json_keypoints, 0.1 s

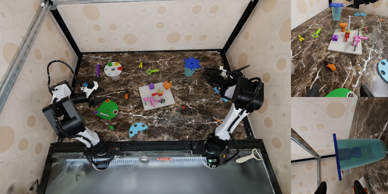R 455 -337 121, 76 64 -12, -14 -1 -99, 41. L 268 287 181, 35 -86 -38, -92 -38 1, 58. Camera -150 43 923, 47 1 -88, -2 -100 -2
{"right": {"points": [363.5, -413.9, 135.1, 459.1, -337.0, 151.0, 450.6, -337.8, 91.0]}, "left": {"points": [225.2, 390.1, 226.0, 231.7, 272.5, 181.1, 303.5, 302.4, 180.5]}}

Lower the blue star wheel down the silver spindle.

{"right": {"points": [363.8, -419.7, 143.5, 454.9, -341.1, 172.4, 454.7, -341.7, 112.4]}, "left": {"points": [225.2, 390.1, 226.2, 231.6, 272.3, 181.2, 303.7, 302.4, 180.7]}}
